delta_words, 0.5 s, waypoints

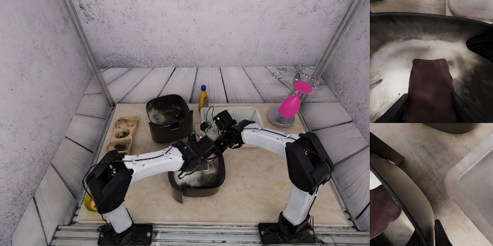R 102 780 512, -38 89 24, 66 8 75, 11. L 26 769 430, 13 89 44, 99 -15 1, 53. Camera 880, -2 76 65, 100 3 0

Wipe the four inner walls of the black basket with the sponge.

R close 11 L right 4 up 24 near 23 tipaway 1 cw 31 tipleft 5 close 40
